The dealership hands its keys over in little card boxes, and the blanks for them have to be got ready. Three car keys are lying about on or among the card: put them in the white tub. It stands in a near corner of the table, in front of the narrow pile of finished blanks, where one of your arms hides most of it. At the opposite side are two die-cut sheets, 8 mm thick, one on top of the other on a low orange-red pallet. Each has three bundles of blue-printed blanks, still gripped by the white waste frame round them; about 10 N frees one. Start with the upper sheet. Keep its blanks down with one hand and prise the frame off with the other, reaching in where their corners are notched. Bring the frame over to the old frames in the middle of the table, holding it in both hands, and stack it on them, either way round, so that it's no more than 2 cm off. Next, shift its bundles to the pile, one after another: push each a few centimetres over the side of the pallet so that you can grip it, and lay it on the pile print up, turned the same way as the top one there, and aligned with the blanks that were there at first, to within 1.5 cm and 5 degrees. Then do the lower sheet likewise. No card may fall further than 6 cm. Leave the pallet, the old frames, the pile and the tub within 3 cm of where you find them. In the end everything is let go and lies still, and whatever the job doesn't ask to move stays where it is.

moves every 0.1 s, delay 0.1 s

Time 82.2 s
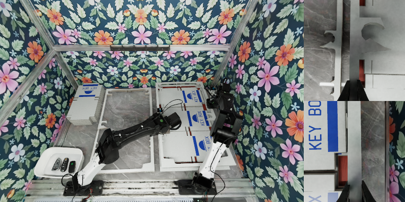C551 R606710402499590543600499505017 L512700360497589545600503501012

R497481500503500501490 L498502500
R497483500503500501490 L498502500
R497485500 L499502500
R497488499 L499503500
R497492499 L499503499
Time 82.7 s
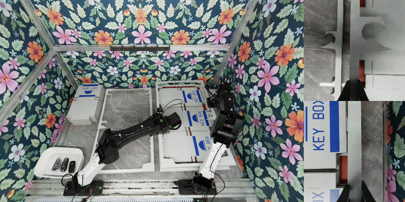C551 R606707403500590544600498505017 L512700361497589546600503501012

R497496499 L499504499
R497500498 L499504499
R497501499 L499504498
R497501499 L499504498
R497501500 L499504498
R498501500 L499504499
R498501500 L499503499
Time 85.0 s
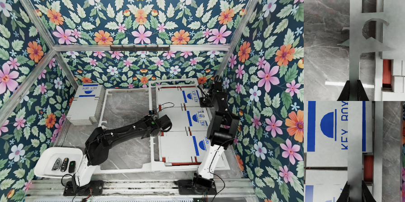C551 R590705402495590544600502507017 L497704359492589545600507502013

R463500502501503497490 L463488503502502496490
R463501502501503497490 L463488503501502496490
R463500503502503497490 L463487503501502496490
R463499504502502496490 L463487504502502496490
R463498505503502496490 L463487504502502496490
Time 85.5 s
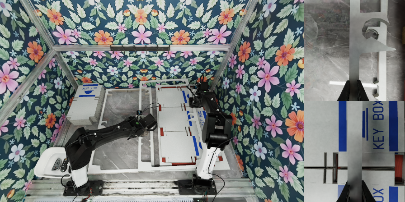C551 R570705401495590543600502507017 L477704358493589544600507502013

R463498505503502496490 L463487504503502496490
R463499505503502496490 L463487504503502496490
R462498506503502496490 L462487504503502496490
R463498506504502496490 L462487505503502497490
R463498507504502496490 L462487505503502497490
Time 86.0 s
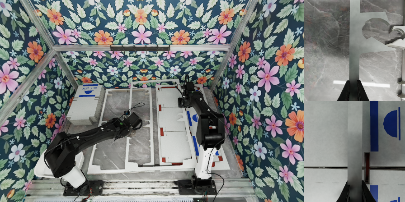C551 R554706400495591542600502507017 L461704358493590543600507502013

R462498508504502496490 L463488505504502497490
R461498510505501496490 L462488505504501497490
R460497512505501496490 L461488505505501497490
R459499514505501497490 L461488506505501497490
R457503514504500497490 L460489505504501498490
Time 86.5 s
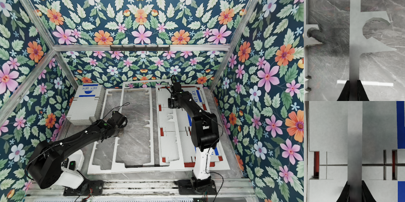C551 R536703398497590543600501505017 L443704357495590543600505501013

R456507514503500497490 L459490505504500498490
R456508514503500497490 L459490504504500498490
R456507514504500497490 L459490504504501498490
R456507514504500497490 L459489505505501499490
R456506515505500497490 L460488506505501499490
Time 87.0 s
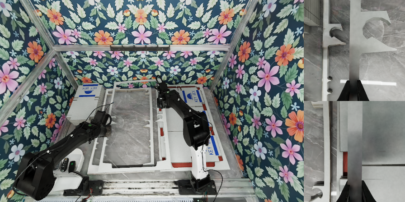C551 R520703398497591542600501506017 L427705357495591541600505501013

R456506516505500497490 L459488505505501499490
R460510515505500497490 L463492505506501499490
R463515515505500497490 L467496505506501499490
R477515515505500497490 L481495506506501499490
R486520517506500497490 L490499508507501500490
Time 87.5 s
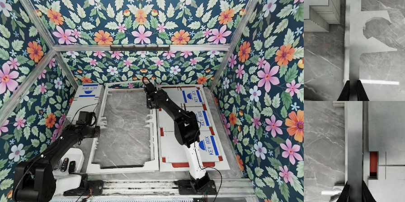C551 R503705397497592540600501506017 L410707355496592540600503501013

R493522519507500497490 L496502510508501500490
R494526520507500497490 L496505511508500500490
R493528520507500498490 L496503510507501501490
R493528520508500498490 L496501510506500501490
R493525521508500498490 L497498511507500501490
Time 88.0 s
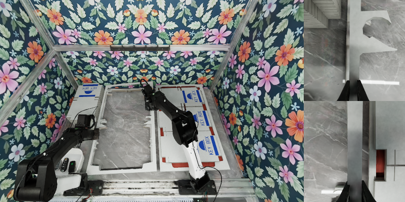C551 R503710396498592539600500506017 L409713355498592540600502501013

R494524521508500498490 L497497511507500501490
R494522522509500498490 L497496512507500501490
R495523521509500498490 L497497512507500501490
R495523521509500498490 L498497511507500501490
R495520522509500498490 L498494511507500501490
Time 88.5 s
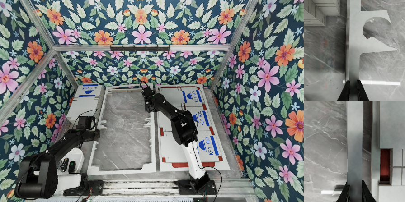C551 R503714396498592539600500506017 L409717355498591540600502501013

R495517522509500498490 L498491511507500501490
R495515522509500498490 L498489511506500501490
R495515521508500498490 L498488511506500501490
R495515521508500498490 L498488510506500501490
R495514521508500498490 L498488510506500501490
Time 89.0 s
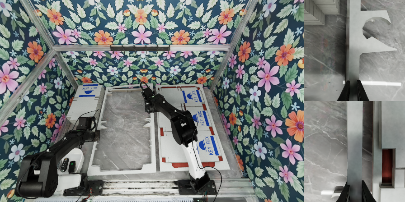C551 R502714396497592539600501506017 L409718355497591541600503501013

R497512520508500497490 L499489510506500501490
R500507518508501496490 L501489510506500499490
R503502515507501496490 L503489510506500498490
R506498513507501496490 L505489510506501497490
R506495510506502496490 L505490509505501497490
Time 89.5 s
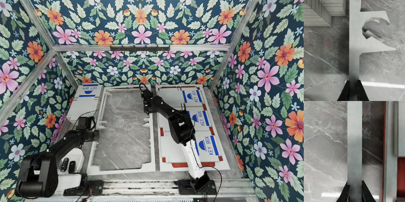C551 R499719399495591542600502508017 L407717356493590542600506502013

R506496507504502497490 L505492506503501497490
R506498504502502497490 L504496503501501497490
R505499502 L504497501
R504499501 L503499500
R503499501 L503499500
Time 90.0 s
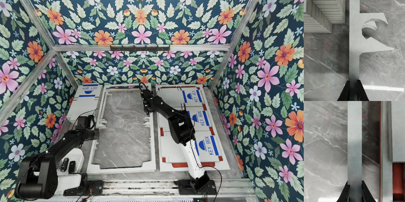C551 R500718401498589545600499507016 L407715358495589545600505502013

R503499501 L502499500
R502499501 L502499499
R502499501 L502500499
R502499501 L502500499
R502499501
